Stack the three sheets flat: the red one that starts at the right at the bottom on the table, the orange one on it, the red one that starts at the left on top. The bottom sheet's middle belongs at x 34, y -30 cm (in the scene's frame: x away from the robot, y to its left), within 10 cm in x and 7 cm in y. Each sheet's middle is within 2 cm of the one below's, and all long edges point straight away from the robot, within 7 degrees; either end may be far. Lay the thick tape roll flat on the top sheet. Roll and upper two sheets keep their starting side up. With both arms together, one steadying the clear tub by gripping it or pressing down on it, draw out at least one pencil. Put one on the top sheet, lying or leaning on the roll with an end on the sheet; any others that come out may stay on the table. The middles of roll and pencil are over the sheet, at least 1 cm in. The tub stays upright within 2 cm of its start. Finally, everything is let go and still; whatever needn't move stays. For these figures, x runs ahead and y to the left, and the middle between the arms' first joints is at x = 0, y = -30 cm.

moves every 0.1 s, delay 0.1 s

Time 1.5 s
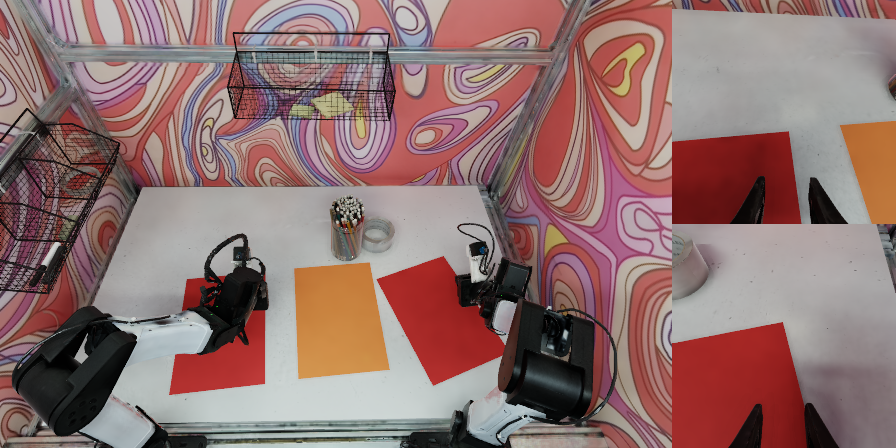C551 R579706379483561578598504518030 L451700375501557582600495502030

R514499488491488497500 L533503494494495501500
R510500490493491498500 L526502496496496501500
R505504489492490499500 L522503495495494501500
R502508488490489500500 L523504494495494502500
R507507488489489500500 L532503494494494502500
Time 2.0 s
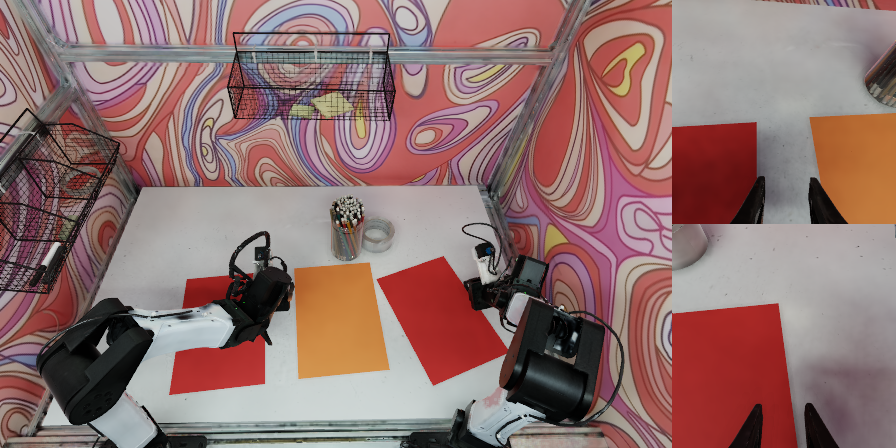C551 R584706376479568570596502527030 L465700374501561579600495503030

R505503491493492500500 L524502493496496502500
R502502492493492500500 L521503493495495502500
R498503492493492501500 L522505493495495503500
R501501494493492501500 L532504494495495502500
R501500495495494501500 L524504493496496502500
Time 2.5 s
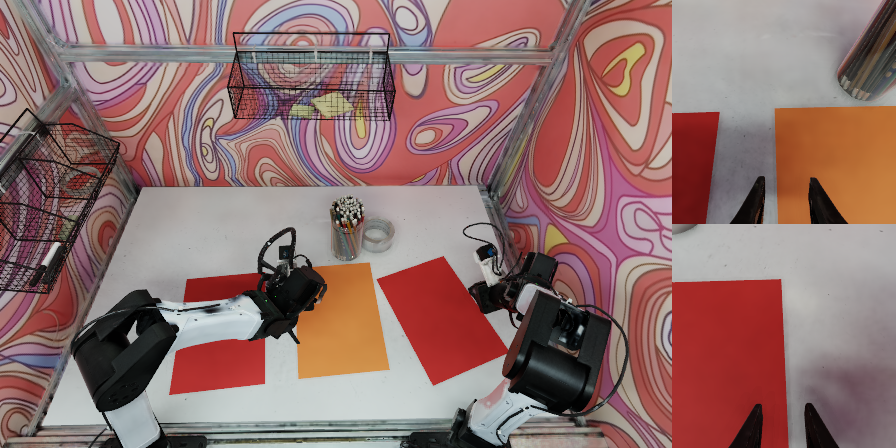C551 R587707374476575562594502533030 L481700372502565576600493504030

R499500496497496501500 L522504492495496503500
R497500497498497502500 L522505493495495504500
R498499499499498502500 L531504494495496503500
R498499499 L522505492496497503500
R499498500 L520507491496497504500
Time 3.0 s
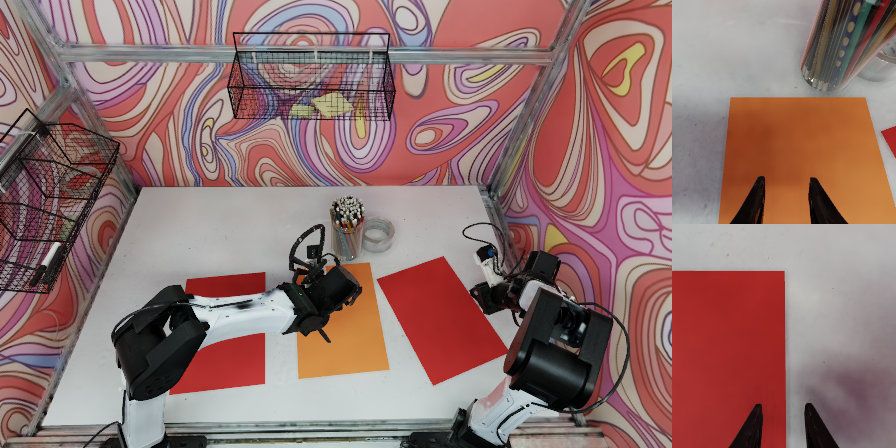C551 R587708373475576560593503536030 L496699370503569572599491505030

R499498500 L522509493495496504500
R500498501 L532509494495496504500
L522508493496497504500
L520511491495497505500
L521513492495497505500
